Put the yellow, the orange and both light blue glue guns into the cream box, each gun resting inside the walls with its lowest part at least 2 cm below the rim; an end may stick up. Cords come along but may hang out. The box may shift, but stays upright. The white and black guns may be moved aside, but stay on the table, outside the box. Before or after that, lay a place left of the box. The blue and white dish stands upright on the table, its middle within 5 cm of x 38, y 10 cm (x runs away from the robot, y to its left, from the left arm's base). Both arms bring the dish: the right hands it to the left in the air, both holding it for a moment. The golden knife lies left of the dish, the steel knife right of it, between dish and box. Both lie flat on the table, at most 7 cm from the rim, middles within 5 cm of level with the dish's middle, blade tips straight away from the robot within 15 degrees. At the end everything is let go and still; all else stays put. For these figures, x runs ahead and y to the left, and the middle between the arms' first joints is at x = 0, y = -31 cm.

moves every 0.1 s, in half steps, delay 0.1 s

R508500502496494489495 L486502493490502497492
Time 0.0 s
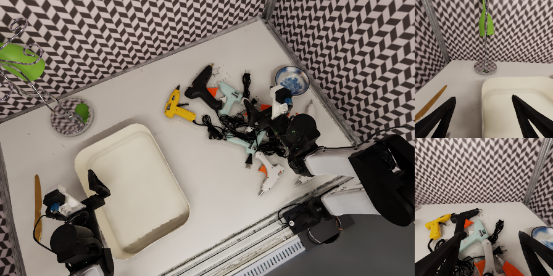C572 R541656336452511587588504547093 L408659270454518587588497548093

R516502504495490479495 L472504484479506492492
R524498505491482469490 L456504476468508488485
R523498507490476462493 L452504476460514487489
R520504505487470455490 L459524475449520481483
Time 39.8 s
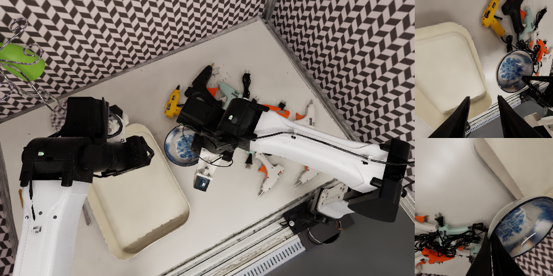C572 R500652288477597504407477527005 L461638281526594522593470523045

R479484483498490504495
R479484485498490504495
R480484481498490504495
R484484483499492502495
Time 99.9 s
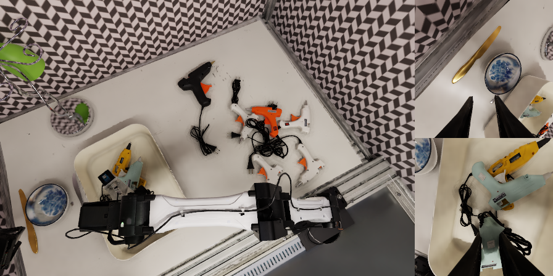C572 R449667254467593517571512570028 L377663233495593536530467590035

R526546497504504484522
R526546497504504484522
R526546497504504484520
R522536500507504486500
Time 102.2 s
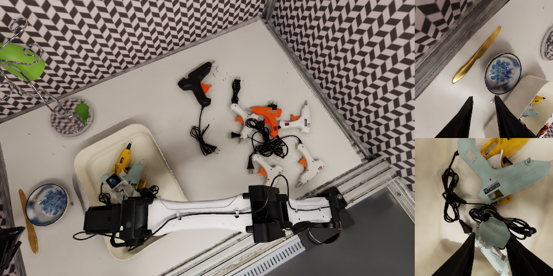C572 R454673253476595519572504569048 L377663233495593536530467590035

R589380522496512509500
R591410537496514507500
R588456544495516502500
R564490538495514497500
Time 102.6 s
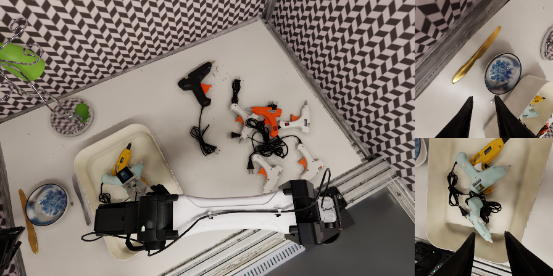C572 R466657255475595519575507566048 L377663233495593536530467590035

R557494538493512501500
R558486536493512505500
R573480541493512505500
R551468532495510511500
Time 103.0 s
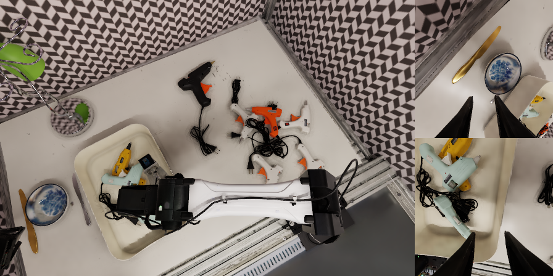C572 R478661263483597519580503560048 L377663233495593536530467590035

R550472534495510511500
R555484534494510508500
R572494540494512504500
R555488532495510506500
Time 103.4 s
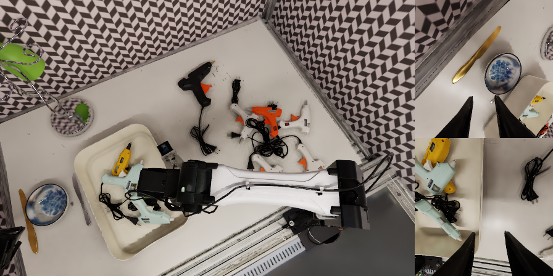C572 R487660269484597519584504554048 L377663233495593536530467590035

R555486532495508506500
R558490531495506506500
R571498538494508504500
R557494529496506504500
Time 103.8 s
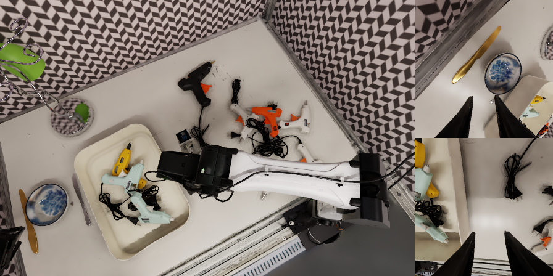C572 R497661276486597518588504547048 L377663233495593536530467590035

R555494529496506504500
R558498531496504504500
R572504536494506504500
R557498529496504504500
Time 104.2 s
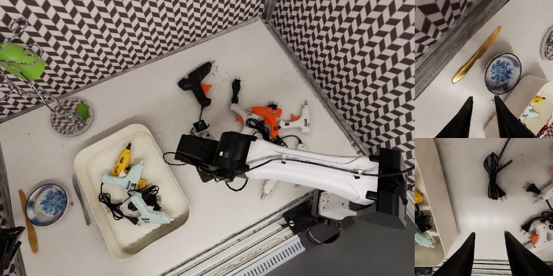C572 R506662283489598517591503541048 L377663233495593536530467590035

R555498528496504504496
R557500529496504504500
R571506533495506502500
R558502527496504503500
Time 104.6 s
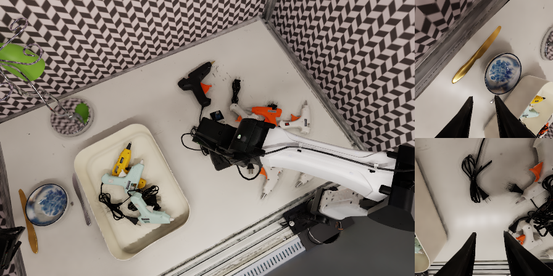C572 R516664289491598515594503535045 L377663233495593536530467590035

R555500525498504504500
R558502527496504503500
R570506535496506503500
R557504529
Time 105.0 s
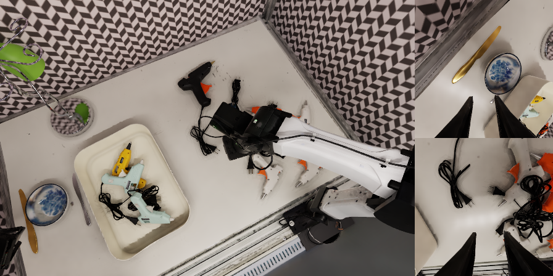C572 R526665296494599514596502529045 L377663233495593536530467590035

R555504523496502503500
R556506526496502503500
R567508531496504503500
R557506524
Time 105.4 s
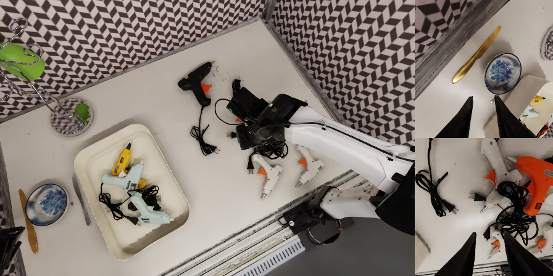C572 R536667303497599512598500522045 L377663233495593536530467590035

R554504522498500504495
R553504524498500504495
R554506527498502504500
R553508524498502504500
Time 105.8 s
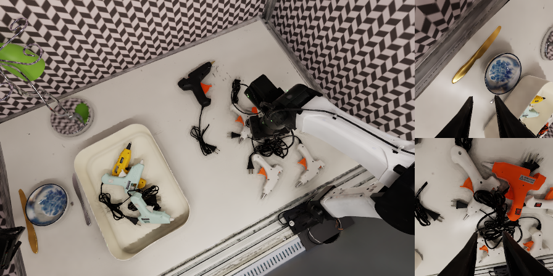C572 R545668309499599511599500516041 L377663233495593536530467590035

R530506508
R522506504496496503500
R521508504
R522508504496498503500
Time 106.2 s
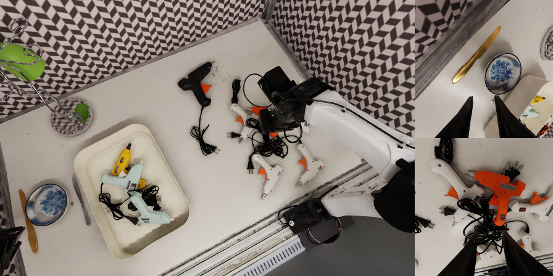C572 R552669313499599511599499514041 L377663233495593536530467590035

R522508504
R517508502496498503500
R513508502
R513508502497498501500
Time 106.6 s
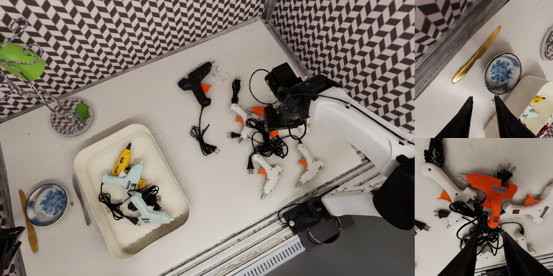C572 R555669315500600510599499512041 L377663233495593536530467590035

R512508504
R510504503499500502500
R506502501
hold
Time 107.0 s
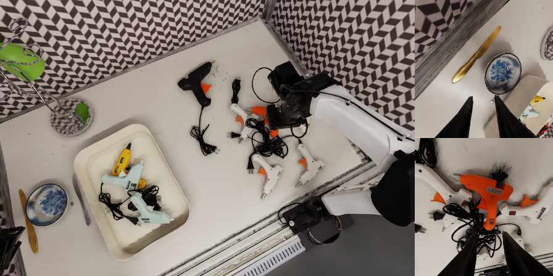C572 R557670316501600509599498511041 L377663233495593536530467590035

hold
hold
hold
hold
hold
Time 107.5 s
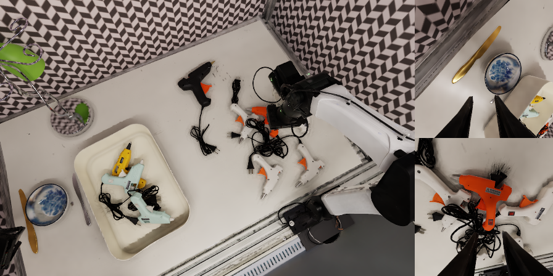C572 R558670316501600509599498511041 L377663233495593536530467590035

R500500496
R500500496
R500500496
hold
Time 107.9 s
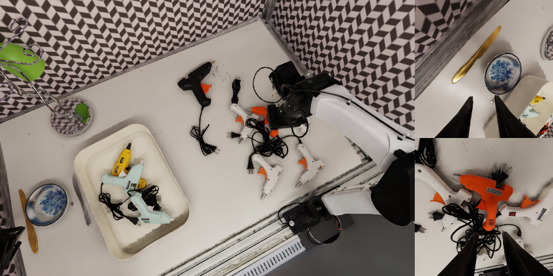C572 R558671316500600508599499512041 L377663233495593536530467590035

hold
hold
hold
hold
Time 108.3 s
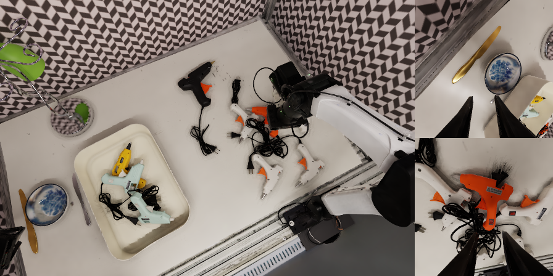C572 R558671316500600509599499512041 L377663233495593536530467590035

hold
hold
R503518504500508500500
R507536508500516500500
R507550508500516500500
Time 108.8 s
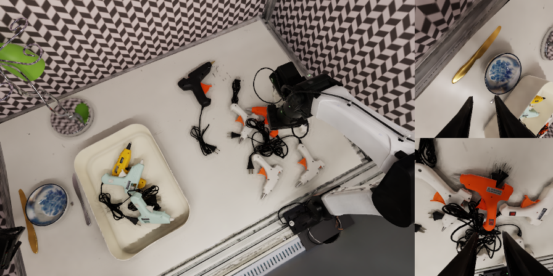C572 R558671315500600509599499511041 L377663233495593536530467590035

R505552512500514500500
R502550514500510500500
R499540515500508500500
R500534513500506500500
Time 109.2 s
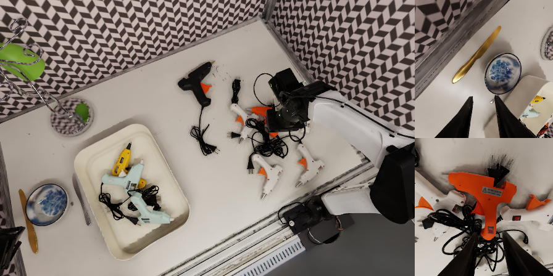C572 R559678316500600509600500506041 L377663233495593536530467590035

R501530512
R503532508
R503536504
R504540502495504497500
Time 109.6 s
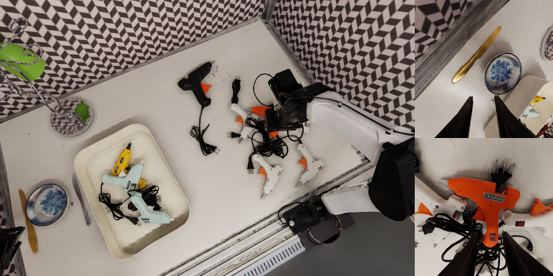C572 R558679317498599511600501505041 L377663233495593536530467590035

R504546502495504497500
R504546502495504497500
R504546502496504496500
R504546500494504495500
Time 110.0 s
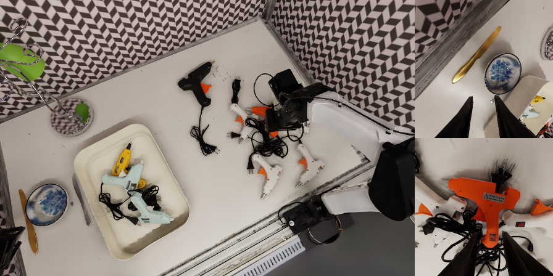C572 R558679317497599511600502505041 L377663233495593536530467590035

R504546500494504495500
R504546500494504495500
R504546500496504496500
R504546500496504496500
R504546500494504495500
R504546500494504495500
R504546500494504495500
R503524499494504495500
R500502500494504495500
R504498500494504495492
R509494500494504495492
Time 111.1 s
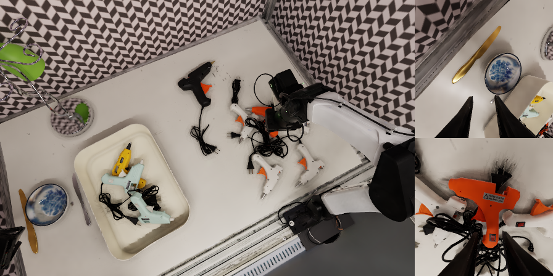C572 R558679317497599511600502505039 L377663233495593536530467590035

R513500502496502496491
R512506504496502496495
R509516504
R507522504
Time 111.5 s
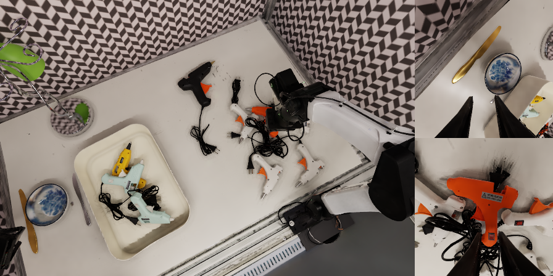C572 R558679317498599510600502504029 L377663233495593536530467590035

R506528501
R506528501
R506528501
R505528503
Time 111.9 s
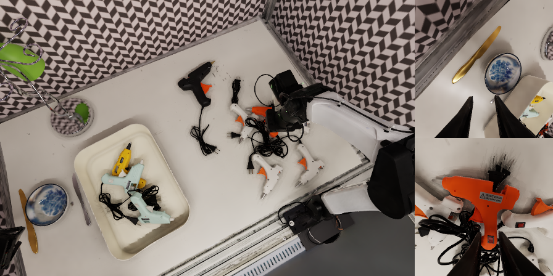C572 R559681317498599510600502504029 L377663233495593536530467590035

R505530503
R505532503
R505526503
R505520503
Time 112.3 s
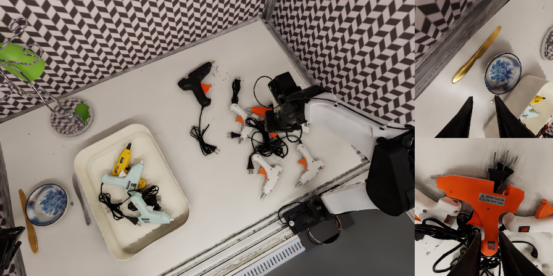C572 R559683317498600510600502504029 L377663233495593536530467590035

R504514502
R504514500
R504512500
R502508501
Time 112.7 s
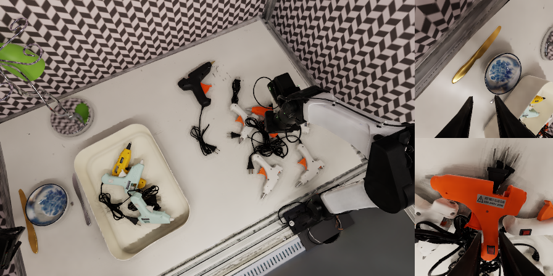C572 R559684317499600509600501503029 L377663233495593536530467590035

R502508501
R502506501
R502506501
R502506501
R502506501498500499471
R502506501498500499471
R500506500498500499477
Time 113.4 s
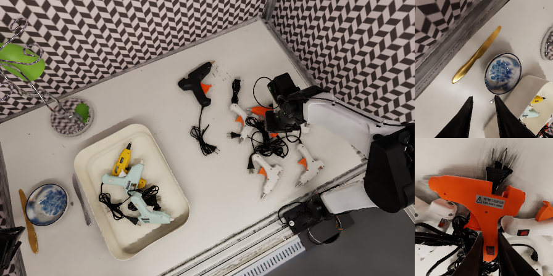C572 R560685317500600509600500503023 L377663233495593536530467590035

R500506500498500499477
R498506499498500499477
R503490499496500489490
R509476500494500477490
R516460499490500462490
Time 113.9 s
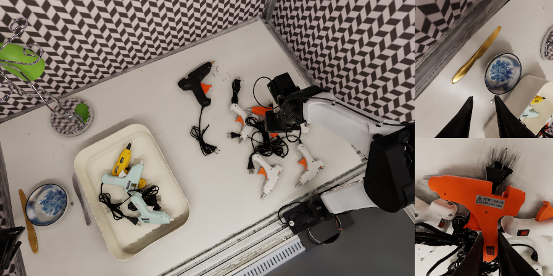C572 R560684318501600509600499503023 L377663233495593536530467590035

R522446500489502450490
R527442496490502444490
R533440492489504441490
R536440487488504438490
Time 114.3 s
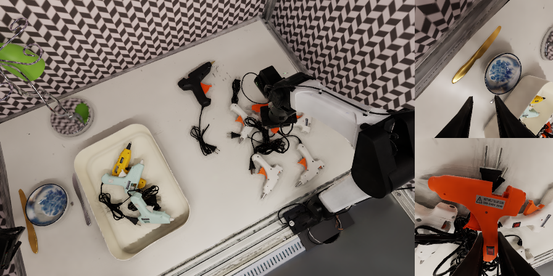C572 R560680320520598505598479506023 L377663233495593536530467590035

R539438484487504436490
R537436485501508440490
R538436481510510445490
R538434483525512450490
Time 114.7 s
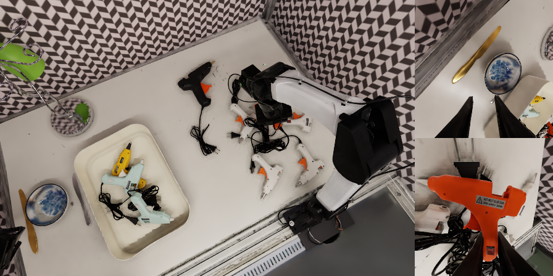C572 R561674320544590502590456506023 L377663233495593536530467590035

R531432491536514455490
R525430499546514458490
R526428502550516458490
R525420504555514467490
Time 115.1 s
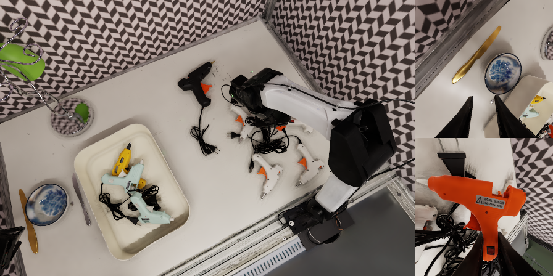C572 R563669318559580510581441495023 L377663233495593536530467590035

R524414505558514473490
R523402507561512486490
R521390506564510494490
R521372504556504508490
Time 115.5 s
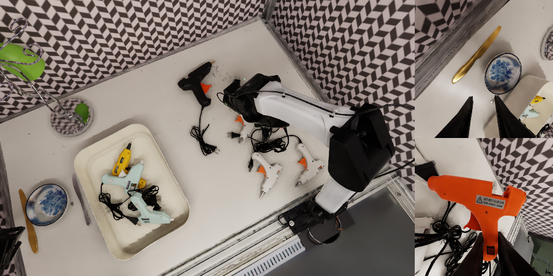C572 R563662319566571523575438475023 L377663233495593536530467590035

R520364501545496518490
R518352500530490526490
R515342501520484532490
R511344501516476535490
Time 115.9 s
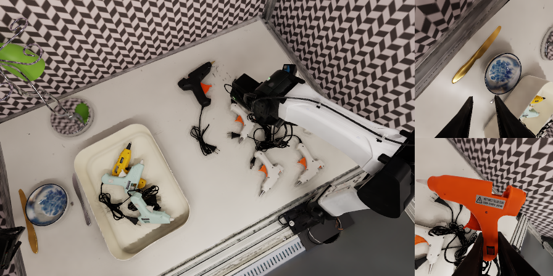C572 R563646320556573539583456464023 L377663233495593536530467590035

R514356494512474535490
R512376486509472531490
R506390487508472529490
R504428487504480518490
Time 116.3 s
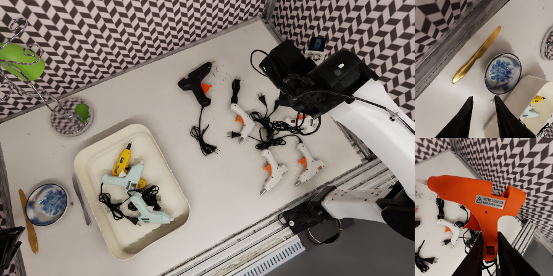C572 R564626321536579550593477470023 L377663233495593536530467590035

R502456487502486510490
R502476487501492503490
R503478490
R506476492
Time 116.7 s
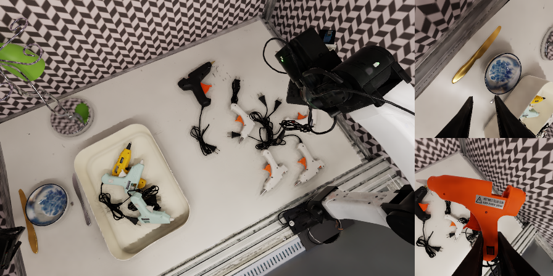C572 R564622320529581551595481477023 L377663233495593536530467590035

R505476494505500503490
R505476494507500504490
R504480496505500503490
R504488496
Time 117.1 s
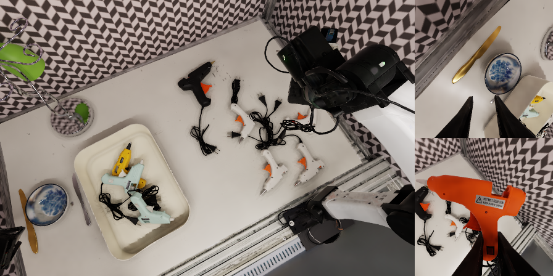C572 R564620320528581552596482477023 L377663233495593536530467590035

R503494499
hold
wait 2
R473500487500496504490
R447500471498490508490
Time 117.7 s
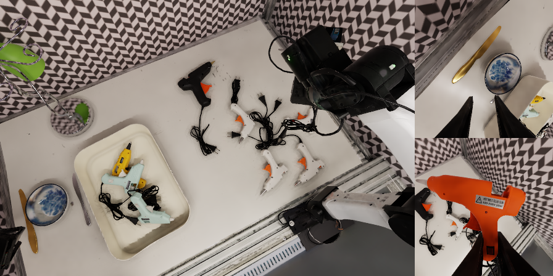C572 R564618319527581553596483477023 L377663233495593536530467590035

R440500468497490510490
R434502462496490513490
R432506462495492515490
R419510455493490514490
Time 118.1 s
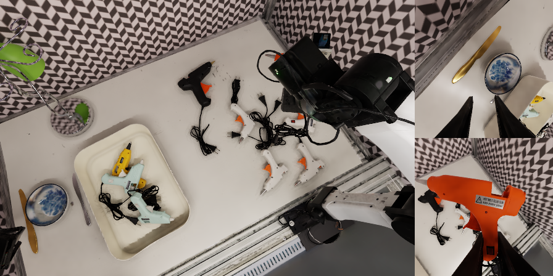C572 R555617314519581555598487485023 L377663233495593536530467590035

R440512468494494513490
R440512468492496512490
R435512465490496511490
R424510460490492511490
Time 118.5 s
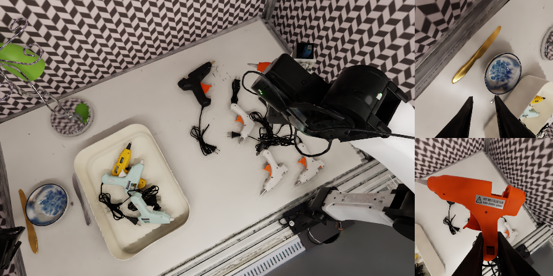C572 R546617308510583555599493492023 L377663233495593536530467590035

R415514455489490513490
R419516453490490515490
R428512457493492514490
R423510457491492513490
